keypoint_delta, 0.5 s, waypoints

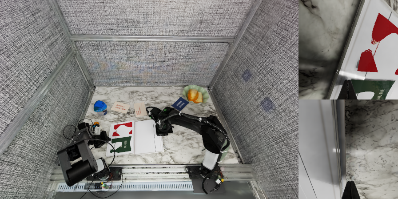R 108 798 359, 4 100 -1, 100 -4 6, 0. L -265 839 339, 47 82 33, 73 -57 37, 0. Camera 868, 1 77 64, 100 -2 0

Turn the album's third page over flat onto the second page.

R503506500498499504498499503 L506506493506502486506502485
